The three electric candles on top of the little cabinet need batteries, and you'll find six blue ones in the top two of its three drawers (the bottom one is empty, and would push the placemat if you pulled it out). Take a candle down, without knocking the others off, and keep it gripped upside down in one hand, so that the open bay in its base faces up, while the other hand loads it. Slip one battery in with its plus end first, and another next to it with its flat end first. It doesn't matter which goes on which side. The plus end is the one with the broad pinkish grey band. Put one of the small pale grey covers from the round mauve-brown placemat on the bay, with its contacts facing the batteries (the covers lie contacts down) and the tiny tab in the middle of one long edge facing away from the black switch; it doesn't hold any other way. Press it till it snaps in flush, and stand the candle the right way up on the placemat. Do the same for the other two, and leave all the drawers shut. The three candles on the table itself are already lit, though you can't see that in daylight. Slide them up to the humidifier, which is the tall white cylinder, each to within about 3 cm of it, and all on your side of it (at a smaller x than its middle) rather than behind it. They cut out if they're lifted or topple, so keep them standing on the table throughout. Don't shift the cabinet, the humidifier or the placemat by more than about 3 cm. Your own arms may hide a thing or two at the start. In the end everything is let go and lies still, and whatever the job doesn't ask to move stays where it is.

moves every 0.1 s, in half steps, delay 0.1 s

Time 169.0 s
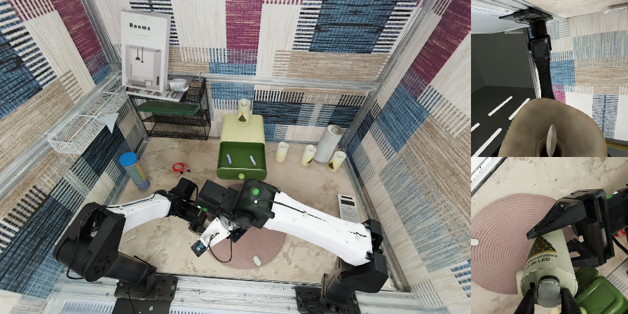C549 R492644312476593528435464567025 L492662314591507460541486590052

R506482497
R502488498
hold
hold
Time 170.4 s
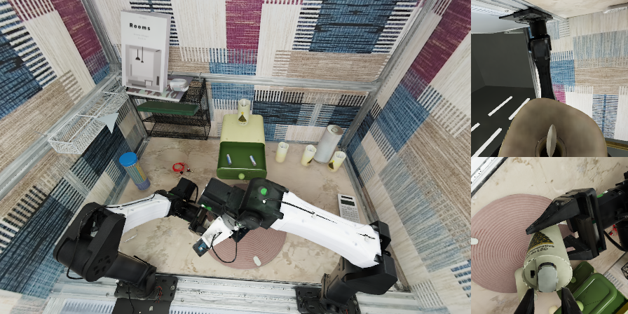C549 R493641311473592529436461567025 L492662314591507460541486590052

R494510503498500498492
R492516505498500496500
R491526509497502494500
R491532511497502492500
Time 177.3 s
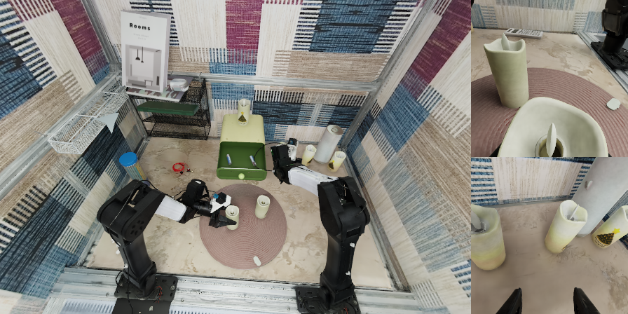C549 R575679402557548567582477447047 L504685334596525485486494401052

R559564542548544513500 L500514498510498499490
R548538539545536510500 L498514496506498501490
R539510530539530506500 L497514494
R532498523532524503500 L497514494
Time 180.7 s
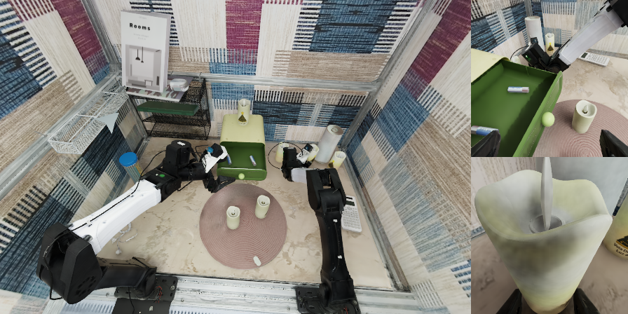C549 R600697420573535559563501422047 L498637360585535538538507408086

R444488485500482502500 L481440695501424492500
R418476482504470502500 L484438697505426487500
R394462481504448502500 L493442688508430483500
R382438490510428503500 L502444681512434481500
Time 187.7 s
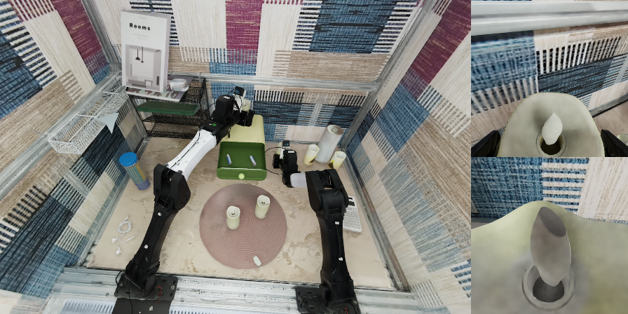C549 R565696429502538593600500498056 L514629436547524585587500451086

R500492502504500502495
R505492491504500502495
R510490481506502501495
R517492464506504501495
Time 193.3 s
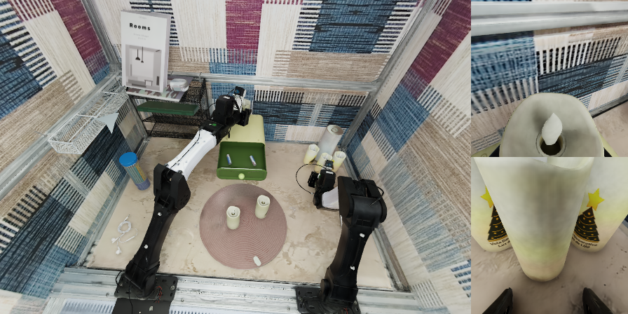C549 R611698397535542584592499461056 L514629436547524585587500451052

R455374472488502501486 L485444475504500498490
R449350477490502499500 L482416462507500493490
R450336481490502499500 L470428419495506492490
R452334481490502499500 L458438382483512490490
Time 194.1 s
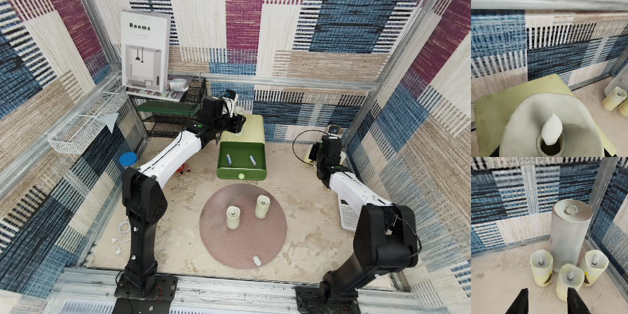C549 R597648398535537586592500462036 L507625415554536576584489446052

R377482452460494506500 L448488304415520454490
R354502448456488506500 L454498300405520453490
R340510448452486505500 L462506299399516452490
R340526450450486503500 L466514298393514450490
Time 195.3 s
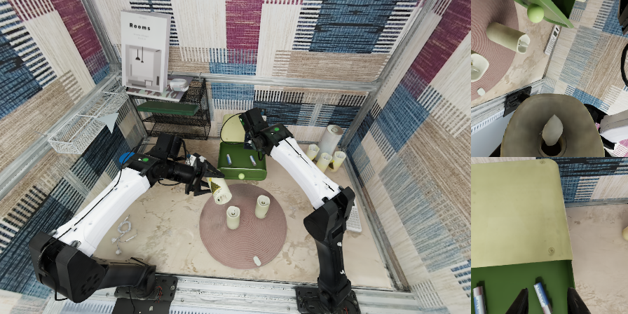C549 R525639393510571570599501485036 L490635337590544497542416534052

R492590465465500491500 L506556401387510473490
R491566467473498493500 L507562411391512475490
R493544469479498494500 L510562423399512480490
R493530473483496496500 L512562435406514485490
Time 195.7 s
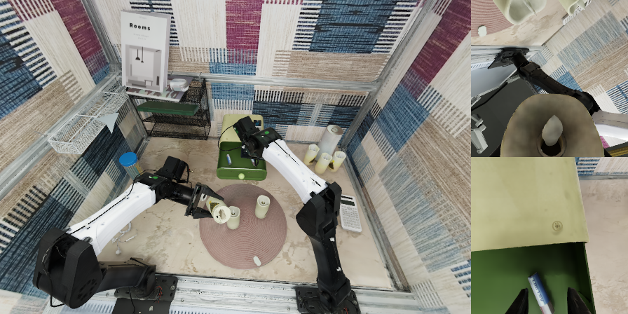C549 R524652391514579560598495483036 L490649324593528476536444574052

R497522474485496495500 L513552448420514488490
R498518476488496497500 L510540459433514491490
R500516476488496497500 L507520467451512491490
R500516476487498495500 L503508472461510492490
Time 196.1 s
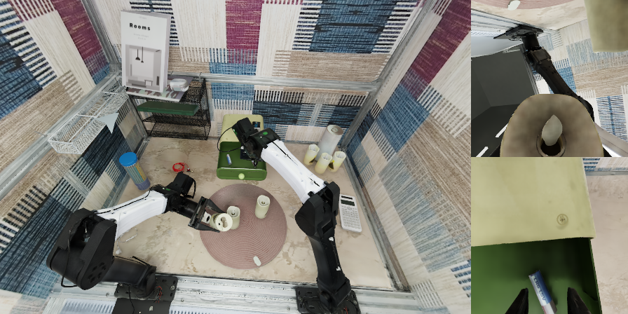C549 R524654391514580559599495484036 L492661318592516464539474588052

R500516476487498495500 L499500474471508491490
R500514478489498495500 L497498474473506493490
R500512480490496497500 L498494476477504494490
R501508486494498499500 L498492476479504494490
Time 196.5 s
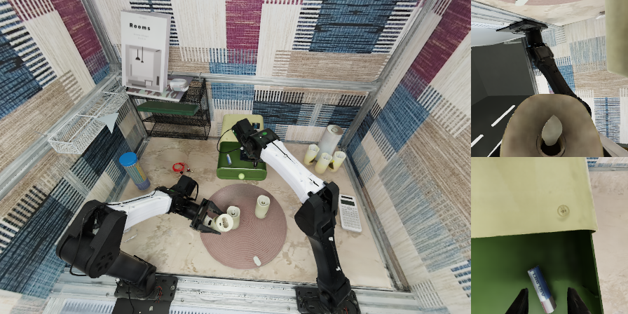C549 R524655389515581557599493484036 L493664317592512462540480589052

R501506492 L496488478483504494490
R502502496 L496482480485506493490
R502502496 L496482478487506493490
L496482480487506493490
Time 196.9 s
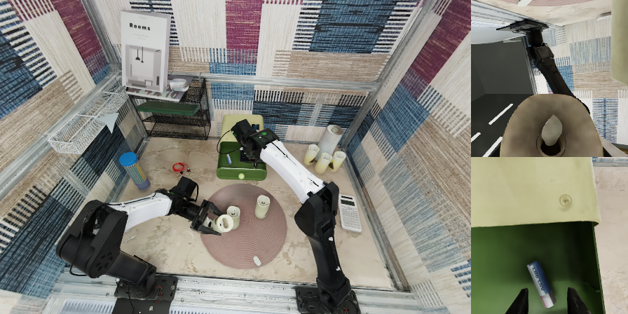C549 R524655388515582555599493485036 L493664316592511462540483590052

L498484484489504495490
L499488490494502497490
R500494502 L497492494
R500494502 L498496496
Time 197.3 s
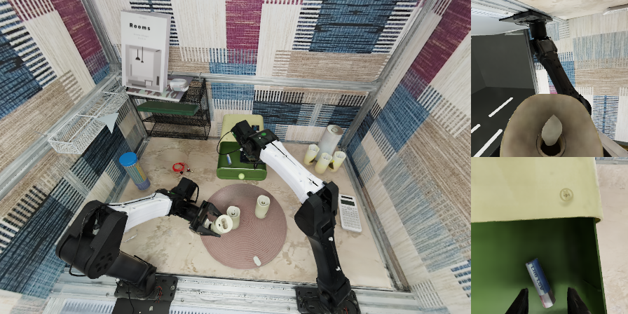C549 R524656388515583554599492485036 L493662315591507459541485590052

R500494502
R500494502
R500494502
R500494502
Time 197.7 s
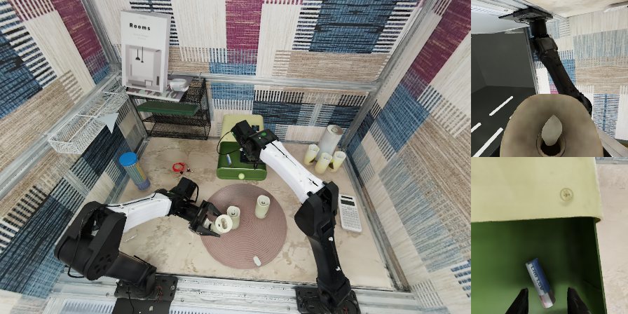C549 R524656388515583554599492485036 L493662314591506459541485590052

R500494502
R500494502
R500494502
R500494502
R496506504504502502500
R495516507504506504500
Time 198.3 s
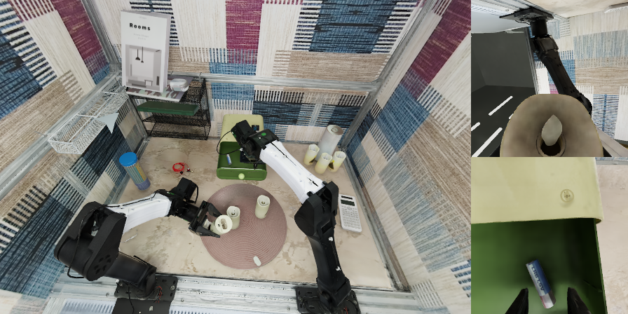C549 R524656388515583554599492485036 L493662314591506459541486590052

R497528506504506502500
R497528508504504500500
R499520508
R501508508504502500500
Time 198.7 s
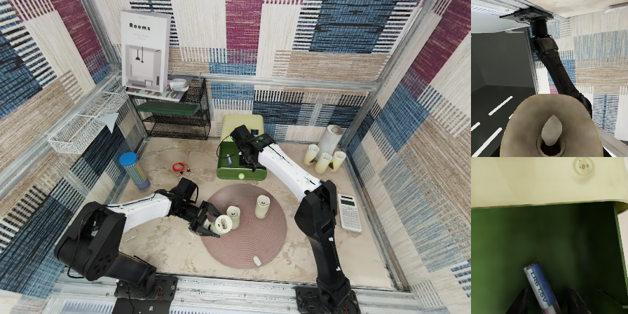C549 R523662388516583553598492483036 L493662314591506459541486590052

R501504506
R504504502
R504502500
R504500500
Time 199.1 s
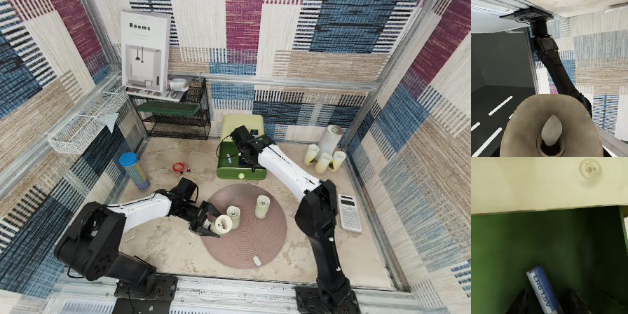C549 R523663389515582555598493483036 L493662314591506459541486590052

R504500500
R504500500
R504500500
R504500500
R504500500
R504500500
R504500500
R504500500
R504500500
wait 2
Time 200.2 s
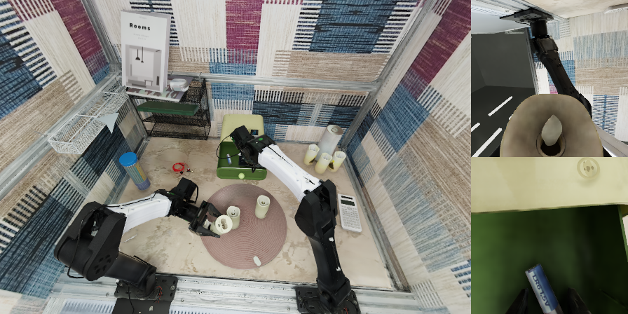C549 R523663389515583554598493483036 L493662314591507459541486590052

hold
hold
hold
hold
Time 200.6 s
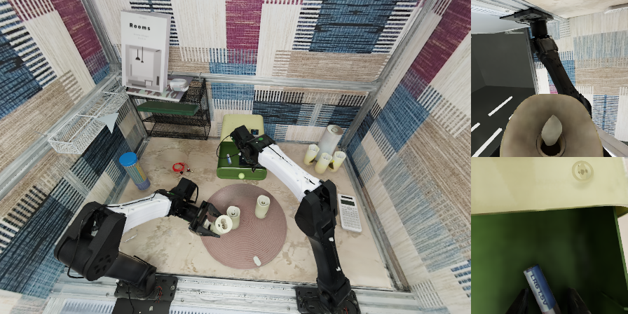C549 R523662389516582554598492482036 L493662314591507459541486590052

R498504502500500500465
R498504502500500500465
R498506500498500500486
R500508498498500500487
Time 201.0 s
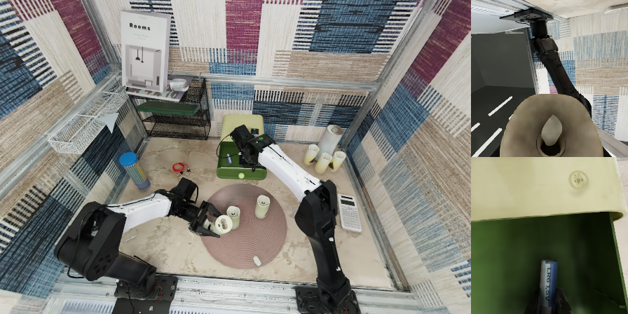C549 R523661389516582555598493482014 L493662314591507459541486590052

R501510494496500498487
R505512491494500497487
R507496487494500497490
R506480483
R505444491506498499490
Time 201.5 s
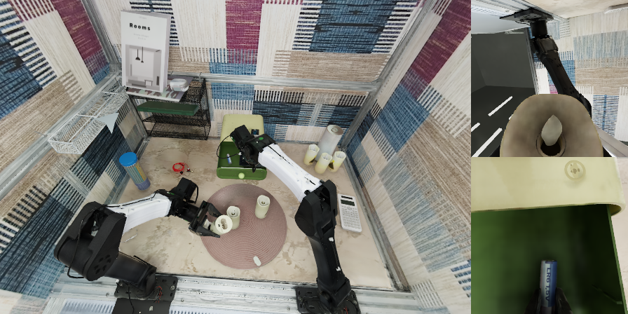C549 R524661388517583554598491482014 L493662314591507459541486590052

R504416498516496502490
R512390503524496504490
R520362504533496505490
R522354498533498511490
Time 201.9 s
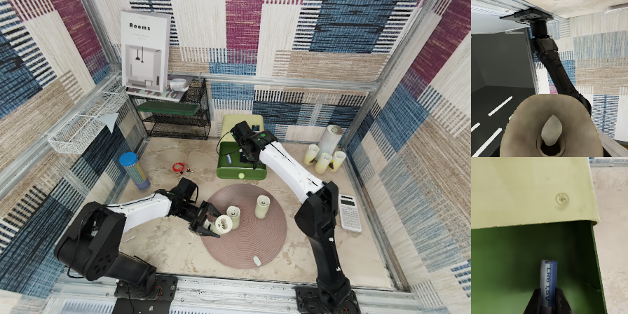C549 R524656389517581556598492482014 L493662314591507459541486590052

R520360494532498515490
R511394471517498524490
R503426451501496534490
R491446412483494550490
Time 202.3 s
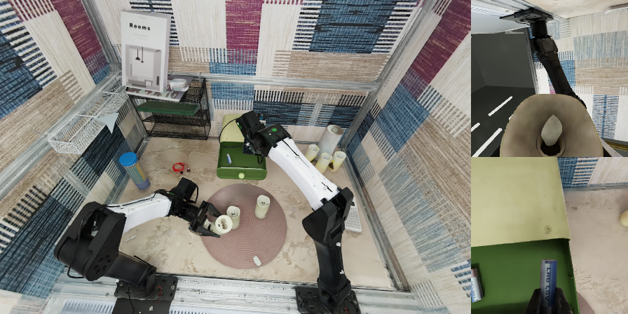C549 R525639387511575566599501483014 L493662314591507459541486590052

R485458375468492562490
R476460344455492571490
R469456326447492578490
R460460321440494578490
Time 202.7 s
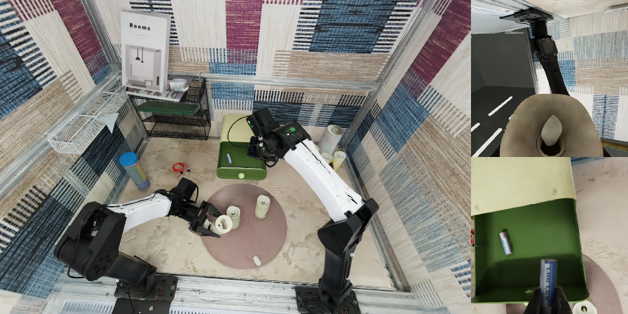C549 R523632371488582555595525483014 L493662314591507459541486590052

R454468320433494577490
R449476328427496574490
R445480333423496570490
R442480341418496566490
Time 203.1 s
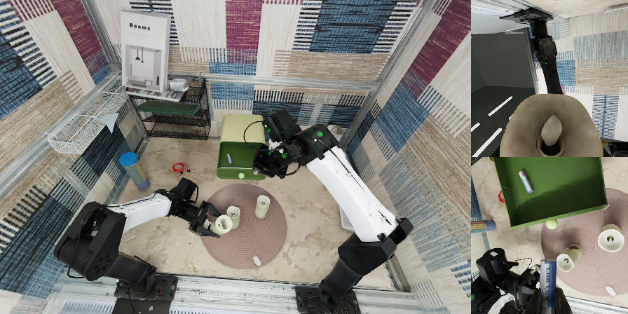C549 R519627350462586535584548474014 L493662314591507459541486590052

R440478345416494565490
R441476355416494561490
R444472363413492559490
R450474380417494553490
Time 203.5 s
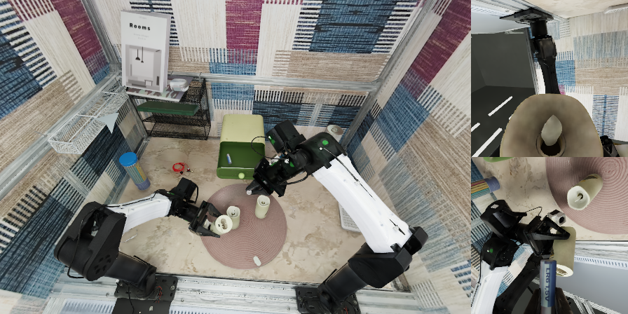C549 R512627330439579503568554452014 L493662314591507459541486590052

R453476394420494548490
R458480420434494541490
R460484440447496535490
R465490453465496530490
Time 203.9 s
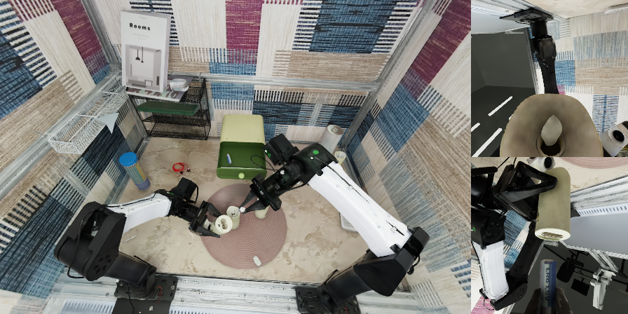C549 R506630315427563475559541431014 L493662314591507459541486590052

R468496457476494522490
R476488462486492520490
R483482470494492519490
R492478477496494517490
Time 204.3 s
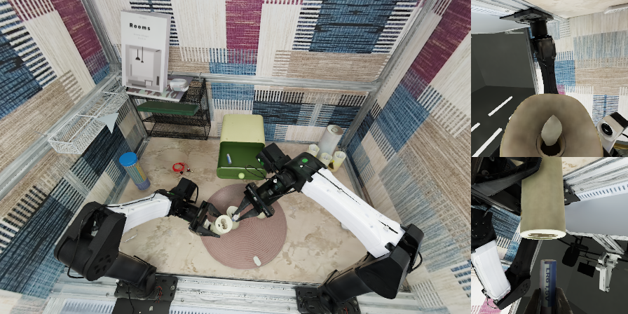C549 R501633311424555466557533425014 L493662314591507459541486590052

R496478478497496514490
R498476480497496514490
R500476478497494514490
R500478480497494512490
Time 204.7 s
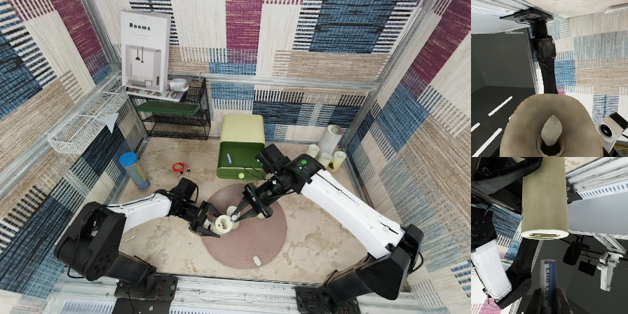C549 R500634311423554466557533425014 L493662314591507459541486590052

R500478478497494512490
R500482482497494512490
R501486486499496508490
R499492494499498506490
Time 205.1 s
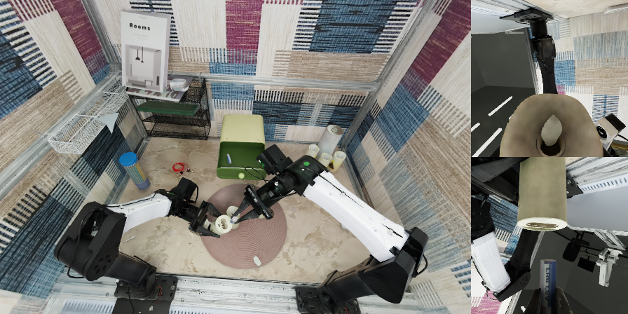C549 R500631308422550464557535425014 L493662314591507459541486590052

hold
hold
hold
hold
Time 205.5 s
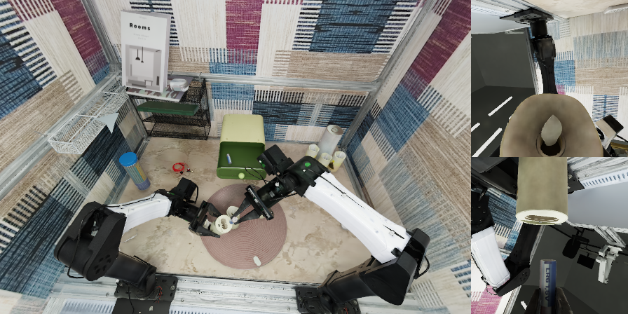C549 R500630308421548463556535425014 L493662314591507459541486590052

hold
R490510503504500502490
R479516506506502503490
R476524502
R476524500504500502490
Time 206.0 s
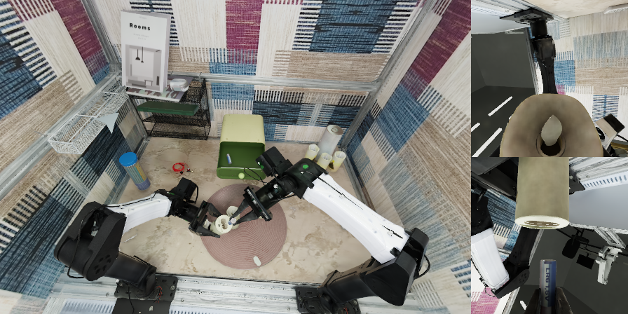C549 R499632307420548463557536426014 L493662314591507459541486590052

R483524508
R485526514
R489528515
R489528515
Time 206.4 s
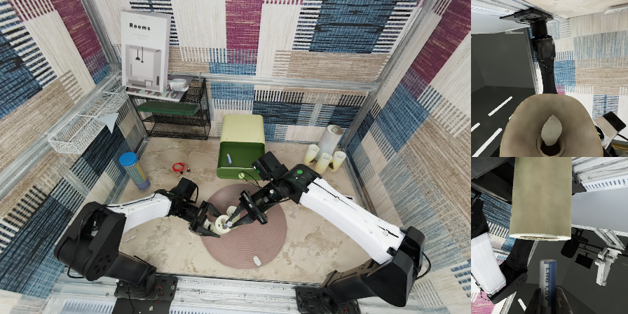C549 R497635307420547462557538427013 L493662314591507459541486590052

R489526515
R489526515
R491528513499504494490
R491530513497504492490
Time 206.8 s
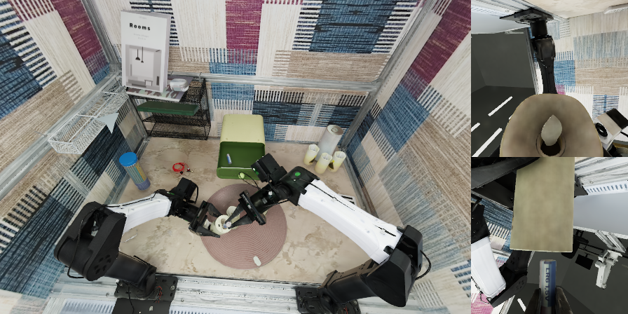C549 R496638308420546463556539427013 L493662314591507459541486590052

R493526511497504492490
R493524511497502492490
R495522511497502494490
R495520511499502494490
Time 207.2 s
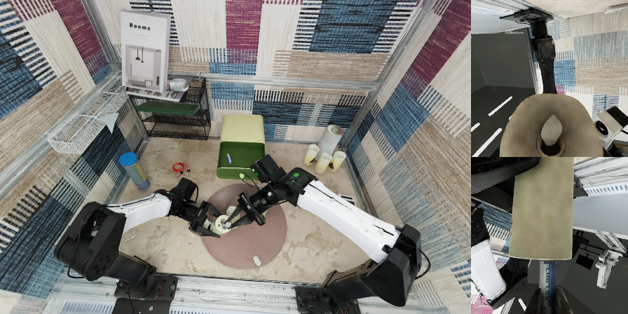C549 R495639308420546463556539427013 L493662314591507459541486590052

R495518509499502494490
R495518509499502494490
R497516508499502494490
R499512506
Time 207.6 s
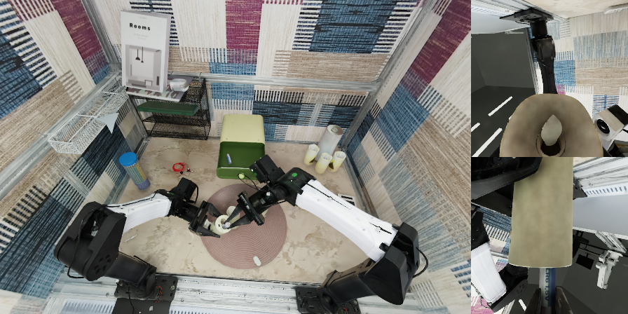C549 R495641309420547463556537426013 L493662314591507459541486590052

R500506504
hold
hold
hold
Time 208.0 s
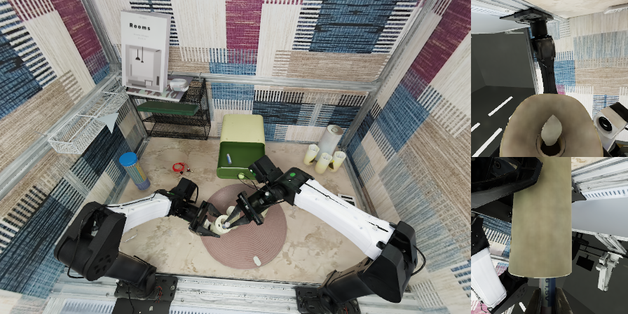C549 R495642309421548463557537426013 L493662314591507459541486590052

R498504502
R497510506
R497512506
R496516504
R498512502
R498508502
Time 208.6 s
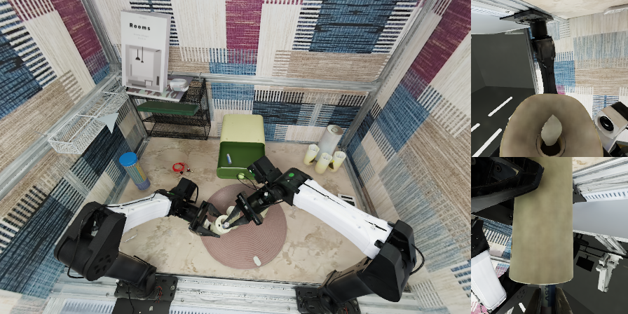C549 R494643309421549463557537426013 L493662314591507459541486590052

R498504502500500500518
R498502502500500500518
R502504498498500498515
R507508491496498496500
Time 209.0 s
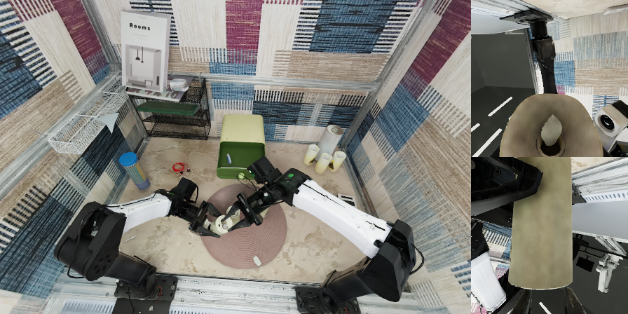C549 R494643310421549463557537426030 L493662314591507459541486590052

R516498494498498496500
R526488497502498496500
R532478515518498496500
R533466531534498497500
